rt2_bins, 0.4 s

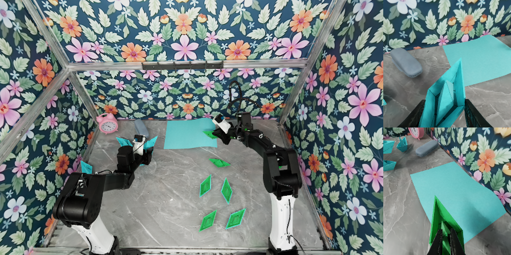R 542 -107 130, 43 76 -49, 88 -48 3, 9. L 461 234 114, 89 -25 -38, -27 -96 1, 49. Camera -85 -24 910, 65 4 -76, 2 -100 -3

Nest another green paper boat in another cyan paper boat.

0 128 146 128 128 128 162 233 123 82 125 127 128 83 125
